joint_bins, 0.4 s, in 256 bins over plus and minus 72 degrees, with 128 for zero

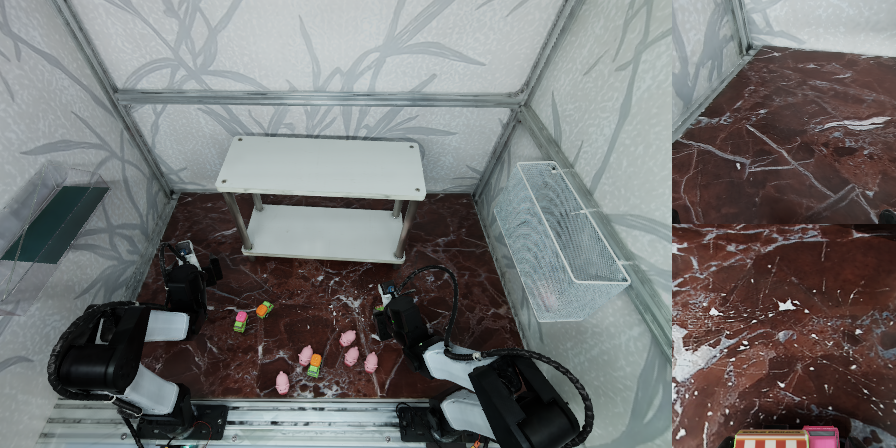R joints 27 73 12 20 6 5, 273 -190 23, 71 23 -66, 31 -95 1, 47. L joints -1 91 21 51 -22 -3, 385 355 98, 89 34 -30, 34 -94 -6, 91. Camera -110 -52 894, 62 0 -78, 1 -100 0

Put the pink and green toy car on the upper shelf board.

128 128 128 128 128 128 113 128 128 128 128 128 128 255
